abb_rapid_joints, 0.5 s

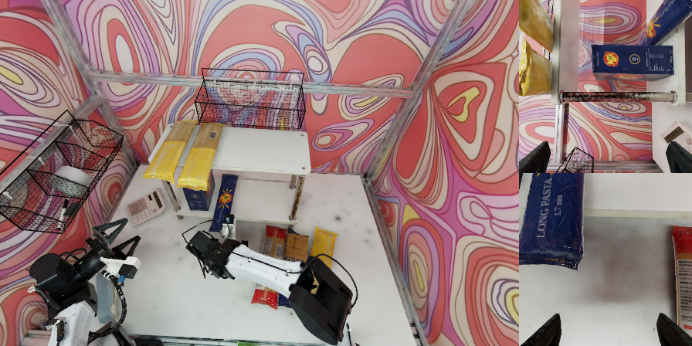R joints 61 113 83 -40 36 56, 297 32 104, 65 -4 -76, -4 -100 1, 77. L joints 40 48 14 32 71 91, 263 318 230, 86 -51 -1, -1 -1 -100, 93. Camera -61 -64 861, 68 2 -74, 5 -100 2
T_ROB_R: MoveAbsJ [61.4,112.8,83.3,-40.2,36.0,55.8], vmax, fine, tool0;
T_ROB_R: g_MoveTo 76.8;
T_ROB_L: MoveAbsJ [40.4,48.1,14.3,32.0,71.4,91.3], vmax, fine, tool0;
T_ROB_L: g_MoveTo 93.4;

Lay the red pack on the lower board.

T_ROB_R: MoveAbsJ [57.6,96.5,62.0,-36.0,36.5,57.4], vmax, fine, tool0;
T_ROB_R: g_MoveTo 76.6;
T_ROB_L: g_MoveTo 93.8;
